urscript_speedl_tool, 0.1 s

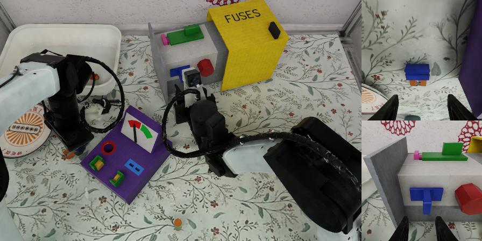R 10 601 435, -31 17 94, 95 1 31, 33. L -279 654 299, -18 97 -18, 71 0 -70, 61. Camera 708, 0 87 49, 100 0 0

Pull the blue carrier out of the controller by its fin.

speedl(in_tool([-0.001, 0.003, 0.012, 0.00, 0.00, 0.00]), a=5) # right
rq_move(167) # right
speedl(in_tool([0.000, 0.000, 0.000, 0.00, 0.00, 0.00]), a=5) # left
rq_move(88) # left
